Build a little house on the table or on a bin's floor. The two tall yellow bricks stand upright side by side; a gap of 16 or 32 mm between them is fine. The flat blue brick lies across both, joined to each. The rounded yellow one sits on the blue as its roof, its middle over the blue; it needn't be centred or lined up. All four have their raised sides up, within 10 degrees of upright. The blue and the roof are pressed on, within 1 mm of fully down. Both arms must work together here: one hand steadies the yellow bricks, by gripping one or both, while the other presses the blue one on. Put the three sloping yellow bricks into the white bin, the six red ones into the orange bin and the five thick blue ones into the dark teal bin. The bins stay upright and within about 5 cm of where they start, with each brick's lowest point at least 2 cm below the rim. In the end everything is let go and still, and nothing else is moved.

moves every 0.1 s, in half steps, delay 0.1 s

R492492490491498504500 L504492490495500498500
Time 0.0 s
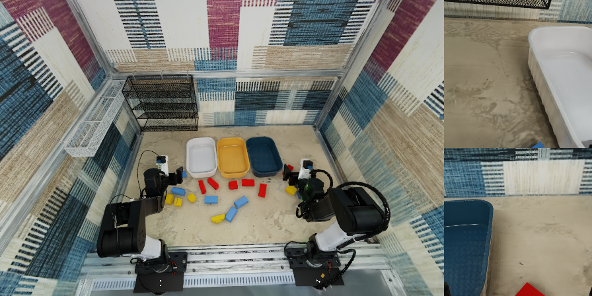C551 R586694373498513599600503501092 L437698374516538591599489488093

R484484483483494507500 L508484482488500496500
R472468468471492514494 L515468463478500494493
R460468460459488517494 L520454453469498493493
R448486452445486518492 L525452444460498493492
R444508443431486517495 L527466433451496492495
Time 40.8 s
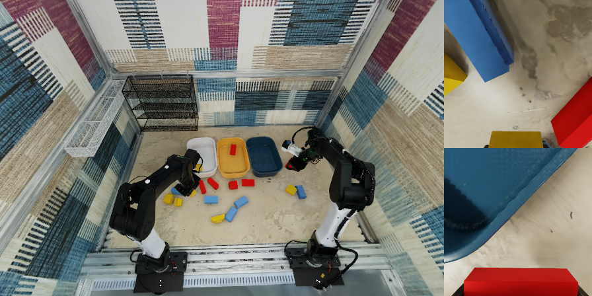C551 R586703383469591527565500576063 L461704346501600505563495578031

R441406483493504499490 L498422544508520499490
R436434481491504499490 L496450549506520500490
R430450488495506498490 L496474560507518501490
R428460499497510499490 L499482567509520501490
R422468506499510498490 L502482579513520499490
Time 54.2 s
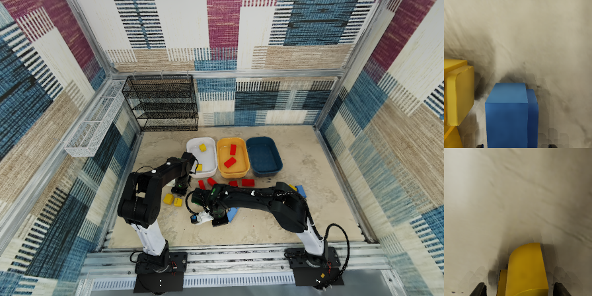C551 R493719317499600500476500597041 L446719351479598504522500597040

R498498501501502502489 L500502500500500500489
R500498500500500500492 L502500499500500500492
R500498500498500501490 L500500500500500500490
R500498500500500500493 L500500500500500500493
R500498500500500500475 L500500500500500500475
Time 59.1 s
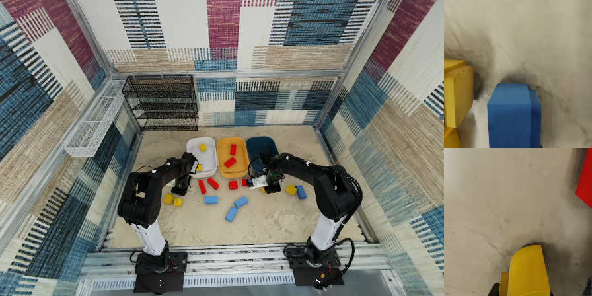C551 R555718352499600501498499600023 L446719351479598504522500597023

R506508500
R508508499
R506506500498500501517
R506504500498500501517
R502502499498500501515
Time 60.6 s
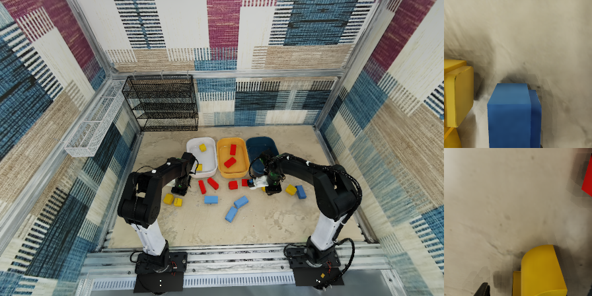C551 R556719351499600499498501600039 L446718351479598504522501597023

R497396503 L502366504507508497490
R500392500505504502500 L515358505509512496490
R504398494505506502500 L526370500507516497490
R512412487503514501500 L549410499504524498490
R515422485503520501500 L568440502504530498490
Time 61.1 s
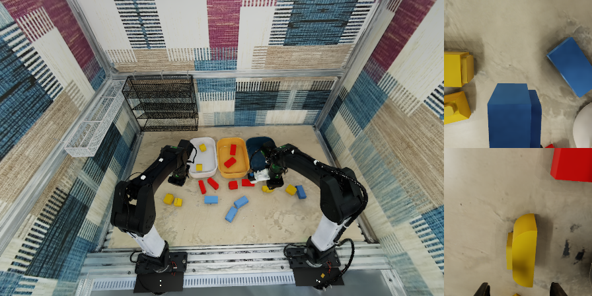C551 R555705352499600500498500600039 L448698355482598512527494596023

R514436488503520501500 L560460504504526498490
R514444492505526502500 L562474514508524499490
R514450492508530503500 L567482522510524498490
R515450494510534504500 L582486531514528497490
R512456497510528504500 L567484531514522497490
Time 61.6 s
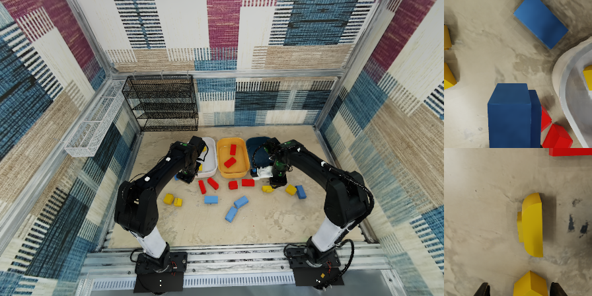C551 R558699350499600499511501599039 L461693356485597517544491590023

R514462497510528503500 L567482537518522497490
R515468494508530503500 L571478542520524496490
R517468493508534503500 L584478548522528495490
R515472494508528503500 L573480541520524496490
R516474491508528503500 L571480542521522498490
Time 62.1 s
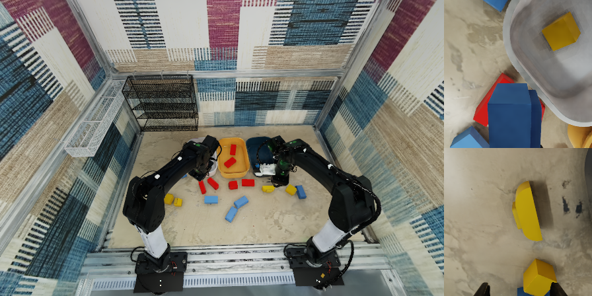C551 R560695350498600502526499596039 L475692361491596525557484581023

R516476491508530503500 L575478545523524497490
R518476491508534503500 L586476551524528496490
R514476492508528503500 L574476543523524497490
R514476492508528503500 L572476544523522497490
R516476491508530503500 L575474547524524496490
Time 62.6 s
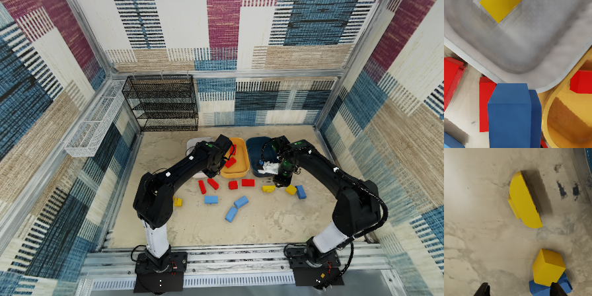C551 R562693349497600504541498591039 L489692366497594533569478569023

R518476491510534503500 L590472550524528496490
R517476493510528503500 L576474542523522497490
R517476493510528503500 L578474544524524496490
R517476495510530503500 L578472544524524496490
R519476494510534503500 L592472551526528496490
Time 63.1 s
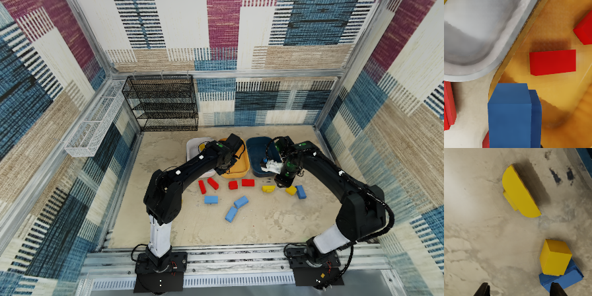C551 R564692347497600506553497585039 L501691370503592540577473558023

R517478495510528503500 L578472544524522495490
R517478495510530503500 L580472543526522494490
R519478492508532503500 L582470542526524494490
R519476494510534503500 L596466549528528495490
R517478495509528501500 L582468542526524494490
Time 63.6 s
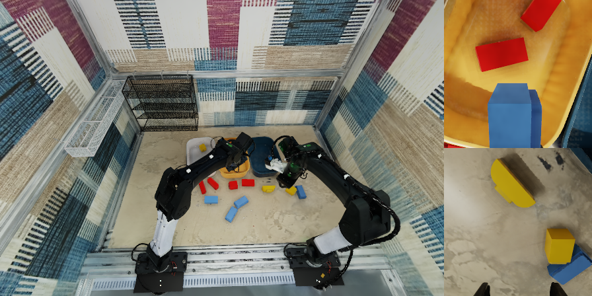C551 R567690346496600508568497573039 L516691377511587547585467541023

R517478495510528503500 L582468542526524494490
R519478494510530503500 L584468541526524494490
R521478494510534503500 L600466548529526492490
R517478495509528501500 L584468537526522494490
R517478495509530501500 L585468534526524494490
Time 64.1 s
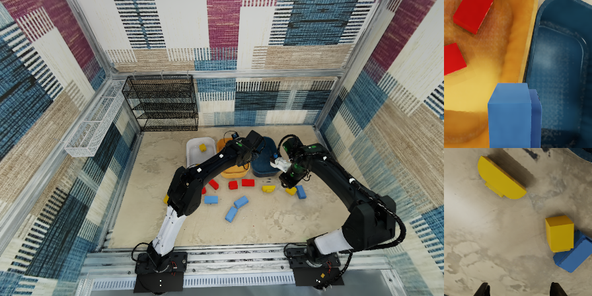C551 R569689345496599510579497562039 L530690383520582553589462525023

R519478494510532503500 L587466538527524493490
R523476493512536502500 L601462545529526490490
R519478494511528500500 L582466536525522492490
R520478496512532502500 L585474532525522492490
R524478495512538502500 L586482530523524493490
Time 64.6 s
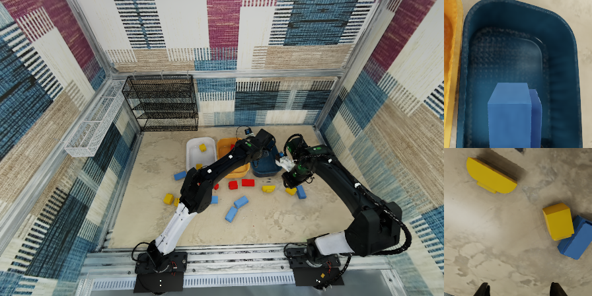C551 R571687343496599512588498548039 L544689389528576558591460508023

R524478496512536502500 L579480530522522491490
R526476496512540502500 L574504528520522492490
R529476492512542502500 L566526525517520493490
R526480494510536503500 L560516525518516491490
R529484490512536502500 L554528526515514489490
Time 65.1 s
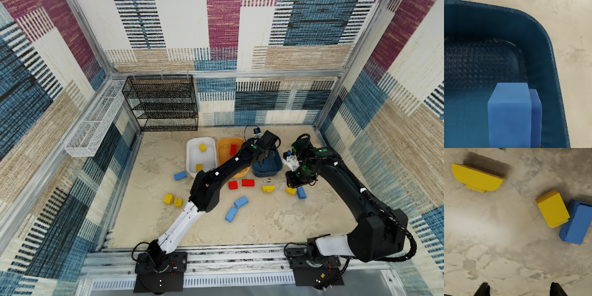C551 R574685342496599514596499529039 L554694394534572561592460496023

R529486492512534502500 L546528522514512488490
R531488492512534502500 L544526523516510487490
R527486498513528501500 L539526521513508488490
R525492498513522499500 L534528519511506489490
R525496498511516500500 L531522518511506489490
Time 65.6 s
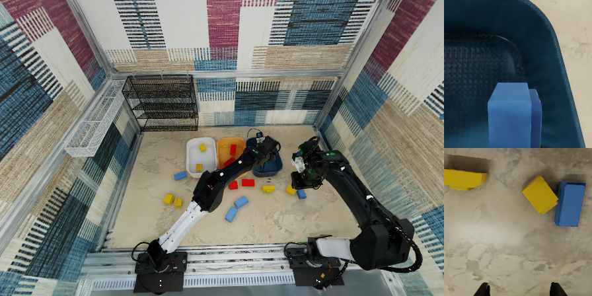C551 R579685339497599516599501512039 L558704396537570561591460490023

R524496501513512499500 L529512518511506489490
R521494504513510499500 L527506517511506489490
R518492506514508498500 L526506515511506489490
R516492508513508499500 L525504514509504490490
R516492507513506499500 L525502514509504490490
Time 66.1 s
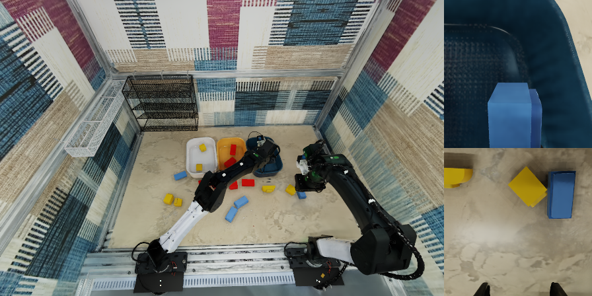C551 R582687337498599515600501506039 L560710397539569561591460488023

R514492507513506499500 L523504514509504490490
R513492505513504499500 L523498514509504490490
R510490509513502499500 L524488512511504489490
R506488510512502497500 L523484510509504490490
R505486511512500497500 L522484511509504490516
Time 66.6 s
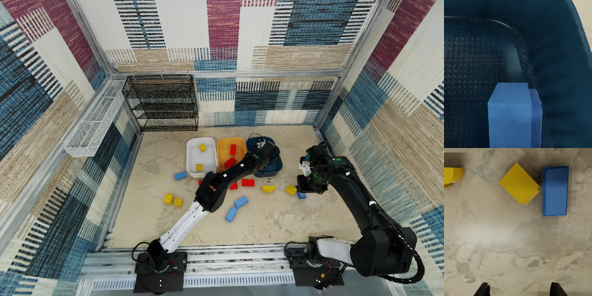C551 R584688337498599516600501502039 L560713398539569561591459488023

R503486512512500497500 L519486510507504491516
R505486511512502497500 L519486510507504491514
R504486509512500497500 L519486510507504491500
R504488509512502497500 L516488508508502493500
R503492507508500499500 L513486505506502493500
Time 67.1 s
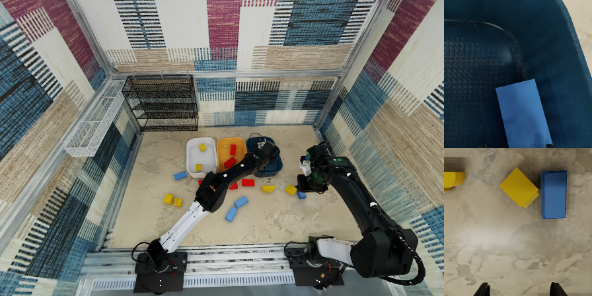C551 R584688337498598518600501502039 L561713398541567562590458486038

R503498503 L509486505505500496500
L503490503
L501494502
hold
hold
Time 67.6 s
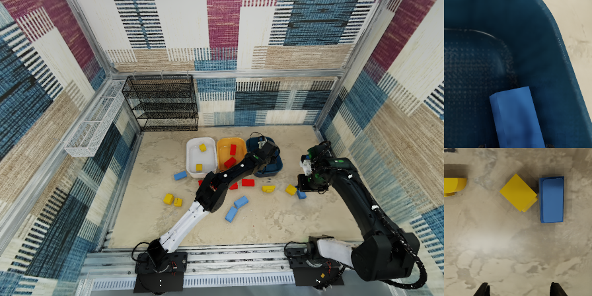C551 R584687338498598521600501502039 L563712399543564563588456485038

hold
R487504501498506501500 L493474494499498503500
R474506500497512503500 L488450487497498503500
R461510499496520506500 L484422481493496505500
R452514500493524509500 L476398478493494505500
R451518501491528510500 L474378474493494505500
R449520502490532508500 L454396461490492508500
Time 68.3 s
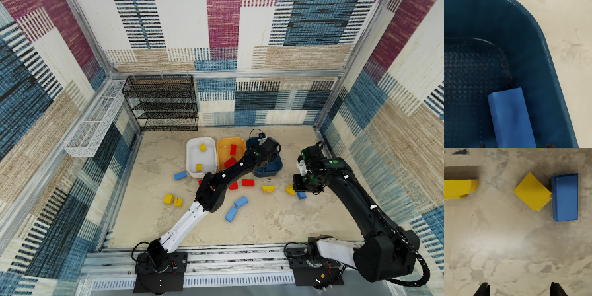C551 R579687338498598521600503497039 L562704398542566562589457485038

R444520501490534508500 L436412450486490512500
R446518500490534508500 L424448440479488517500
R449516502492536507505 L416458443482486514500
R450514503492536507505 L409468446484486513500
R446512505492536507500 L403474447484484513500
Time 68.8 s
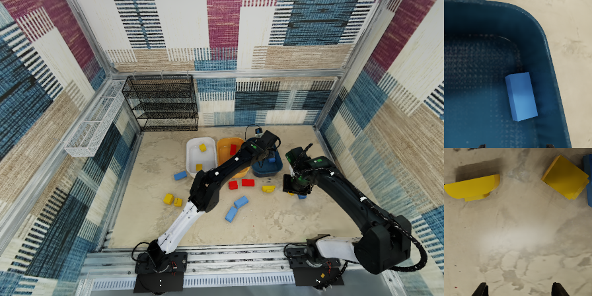C551 R570691337496599516598507483041 L554693392536573559592462491038

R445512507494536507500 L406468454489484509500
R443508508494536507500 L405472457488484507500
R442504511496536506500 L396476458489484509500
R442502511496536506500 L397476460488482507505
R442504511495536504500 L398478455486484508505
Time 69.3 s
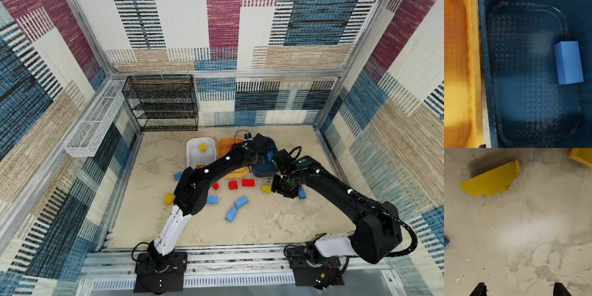C551 R558694336496599511593508464043 L536694381525582551596471500039

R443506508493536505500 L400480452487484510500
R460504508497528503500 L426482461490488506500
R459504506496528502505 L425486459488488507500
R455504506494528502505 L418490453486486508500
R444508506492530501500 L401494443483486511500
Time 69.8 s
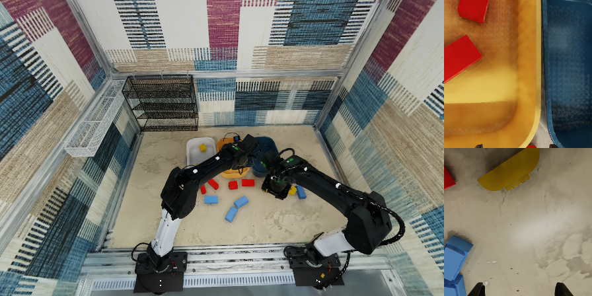C551 R551696337495599509587509451045 L524693377519586548597475506042

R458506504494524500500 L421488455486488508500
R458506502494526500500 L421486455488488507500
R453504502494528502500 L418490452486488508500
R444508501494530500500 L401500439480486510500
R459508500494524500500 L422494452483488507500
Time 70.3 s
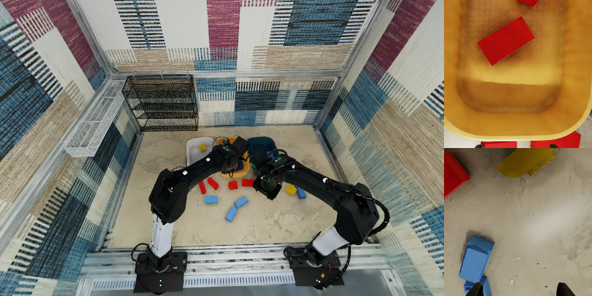C551 R541698337495600507578508438048 L509694370511590542597482514042

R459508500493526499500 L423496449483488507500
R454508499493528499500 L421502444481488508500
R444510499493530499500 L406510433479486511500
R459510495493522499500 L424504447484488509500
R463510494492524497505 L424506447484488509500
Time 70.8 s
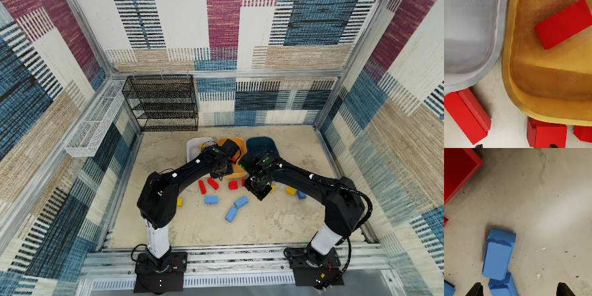C551 R532700338496600505569507428048 L496696364504594535597488521042

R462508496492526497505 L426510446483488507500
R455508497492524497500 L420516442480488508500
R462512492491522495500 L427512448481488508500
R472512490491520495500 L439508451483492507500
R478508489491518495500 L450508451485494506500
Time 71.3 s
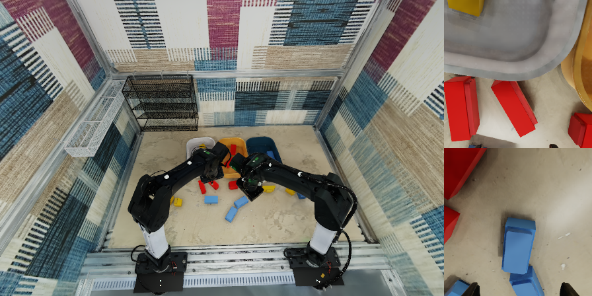C551 R525701339496600505561506421052 L486699360499596529596493527042

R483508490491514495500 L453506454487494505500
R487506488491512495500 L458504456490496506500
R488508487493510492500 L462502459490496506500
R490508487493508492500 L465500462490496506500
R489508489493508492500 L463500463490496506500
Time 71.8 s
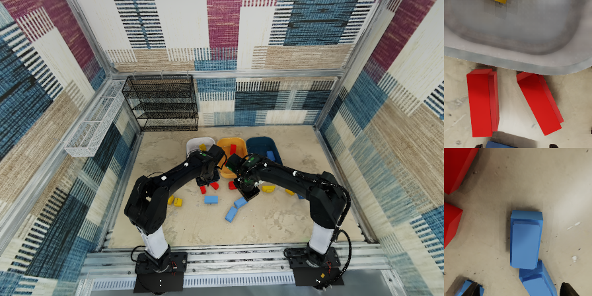C551 R522702339496600504554505416052 L480702357496597524595496530042

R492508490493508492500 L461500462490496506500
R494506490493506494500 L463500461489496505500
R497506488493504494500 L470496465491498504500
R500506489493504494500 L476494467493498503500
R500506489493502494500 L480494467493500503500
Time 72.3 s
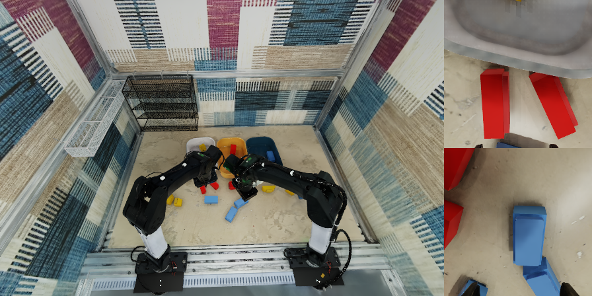C551 R520702339497600503552505415052 L478703356495597523595498532042

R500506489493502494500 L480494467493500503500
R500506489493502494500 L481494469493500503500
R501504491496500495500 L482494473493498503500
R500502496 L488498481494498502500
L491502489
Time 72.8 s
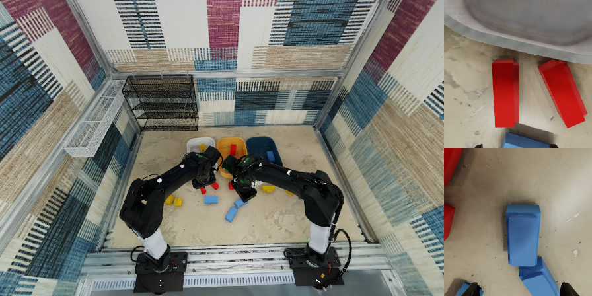C551 R520703337499600501551501414052 L476702353494598521595499531042

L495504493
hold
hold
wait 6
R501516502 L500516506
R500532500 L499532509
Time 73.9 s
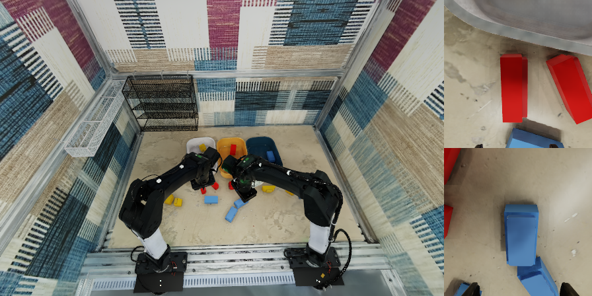C551 R520703337500600500551500414052 L475702351493598519595500532042

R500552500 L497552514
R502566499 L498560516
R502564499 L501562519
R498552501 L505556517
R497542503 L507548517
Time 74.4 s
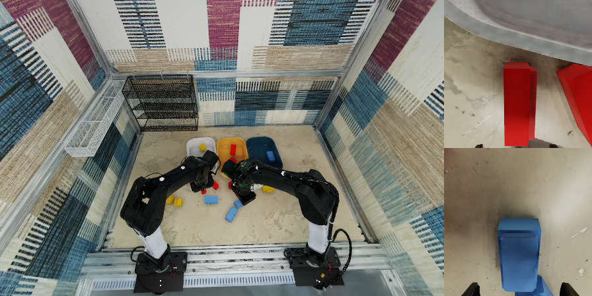C551 R520711337501600499551499414052 L473709352493598519594500534042

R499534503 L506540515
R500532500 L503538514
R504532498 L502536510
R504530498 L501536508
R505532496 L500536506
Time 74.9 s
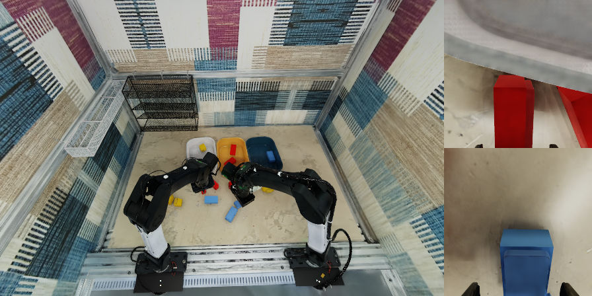C551 R519716338499600501551501414052 L474714354494598521594499534042

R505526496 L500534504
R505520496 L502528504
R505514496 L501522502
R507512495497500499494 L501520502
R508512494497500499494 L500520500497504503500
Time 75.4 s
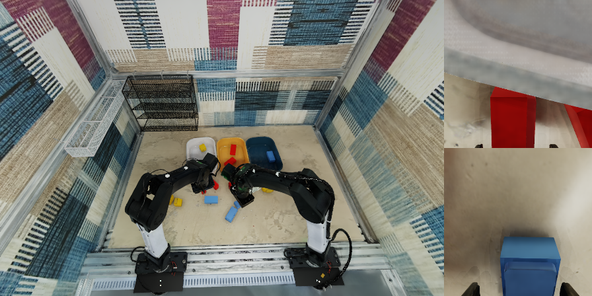C551 R519718338499600501551501414052 L474716355494598521594499534042

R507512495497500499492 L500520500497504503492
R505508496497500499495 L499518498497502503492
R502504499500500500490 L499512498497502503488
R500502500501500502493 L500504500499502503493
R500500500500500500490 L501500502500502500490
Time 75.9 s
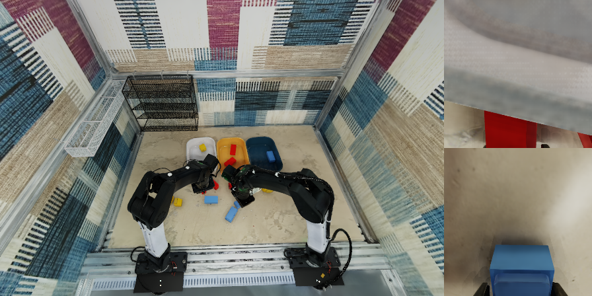C551 R520720337500600500551500414037 L474719355493598519595500533030

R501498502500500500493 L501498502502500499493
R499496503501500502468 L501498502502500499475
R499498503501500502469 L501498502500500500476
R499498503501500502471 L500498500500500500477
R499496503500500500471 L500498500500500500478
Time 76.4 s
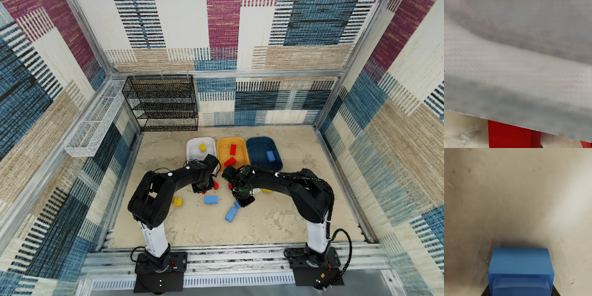C551 R520720337500600500551500414031 L474719355493598520595500532023

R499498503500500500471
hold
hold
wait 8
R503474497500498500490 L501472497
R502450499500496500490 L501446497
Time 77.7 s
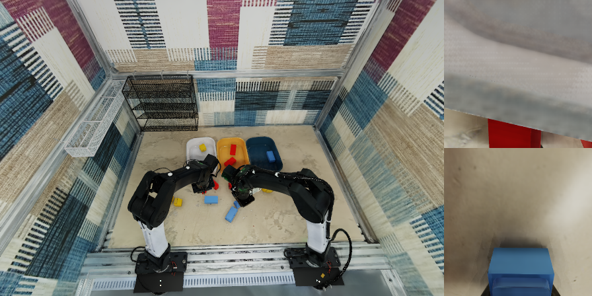C551 R520720337499600500552500414031 L474719355493598519595500532023

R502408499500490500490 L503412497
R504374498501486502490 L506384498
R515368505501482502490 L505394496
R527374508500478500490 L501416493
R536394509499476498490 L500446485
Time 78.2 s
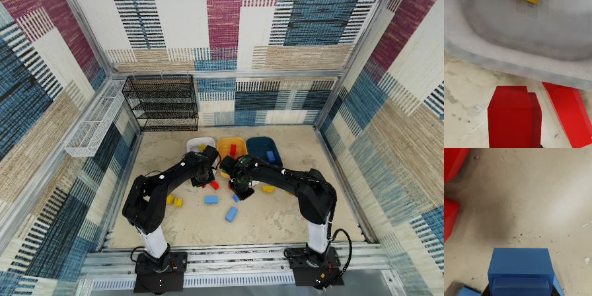C551 R518706339499600500557501418031 L474705356494598521595499532023

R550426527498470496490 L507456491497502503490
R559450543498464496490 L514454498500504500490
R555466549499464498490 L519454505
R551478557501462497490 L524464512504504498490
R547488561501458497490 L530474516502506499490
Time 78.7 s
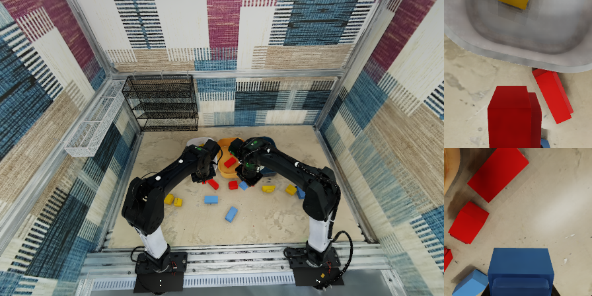C551 R526691349498600501570502428030 L476695356495598521595499530023

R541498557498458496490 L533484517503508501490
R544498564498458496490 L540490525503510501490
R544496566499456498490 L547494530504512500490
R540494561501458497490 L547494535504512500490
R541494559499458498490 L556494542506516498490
